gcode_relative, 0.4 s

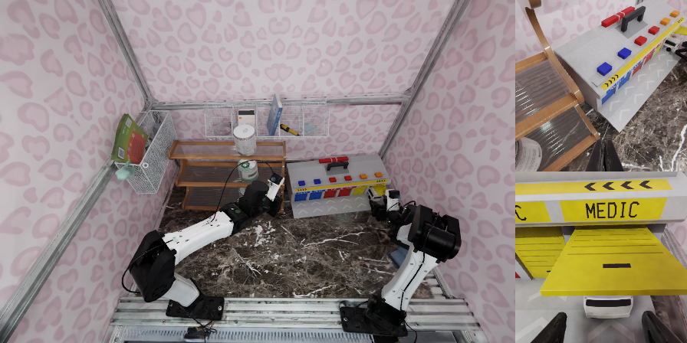R 463 -447 41, 94 18 -30, 18 -98 -2, 60. L 350 16 218, 70 -52 -49, -60 -80 1, 0. Camera -133 25 898, 66 9 -74, 8 -100 -5

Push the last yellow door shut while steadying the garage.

T1 G91 G1 X-2.6 Y-1.2 Z-13.8 A1.6 B-0.3 C-0.7 S11.7
T2 G91 G1 X34.9 Y-47.0 Z-4.0 A1.5 B1.3 C3.7 S0.0
